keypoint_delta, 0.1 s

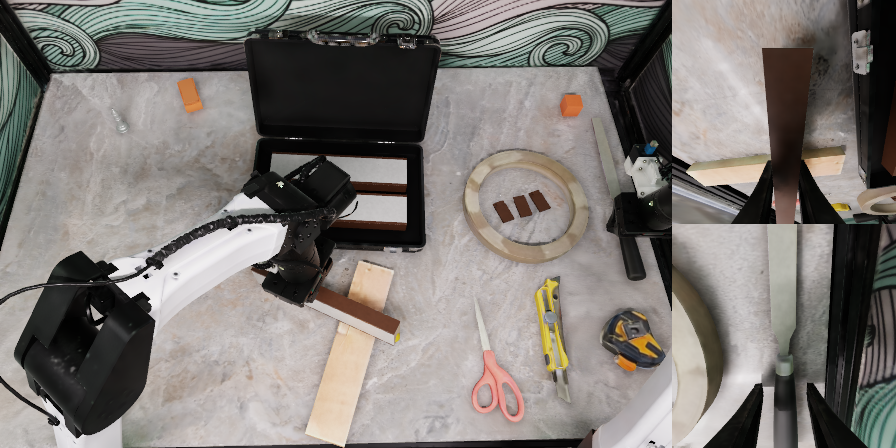R 492 821 408, 2 98 22, 100 -2 -1, 43. L -40 773 278, 10 99 -4, 45 -1 89, 22. Camera 840, 0 89 45, 100 0 0

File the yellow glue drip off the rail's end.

R500500500505500500496500500 L499504499486500481506500520
